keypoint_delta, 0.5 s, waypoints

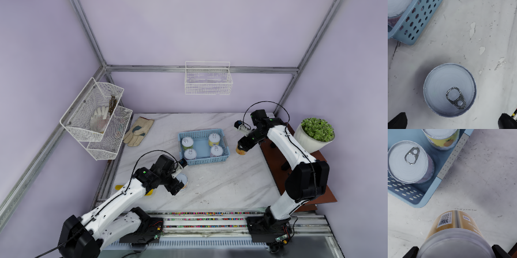R 280 719 486, -23 94 24, 74 1 67, 66. L -78 774 309, 39 87 31, 63 -1 -78, 88. Camera 892, 1 77 63, 100 -1 0

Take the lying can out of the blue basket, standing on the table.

R500500500509500508491499492 L498496508503500495497501502
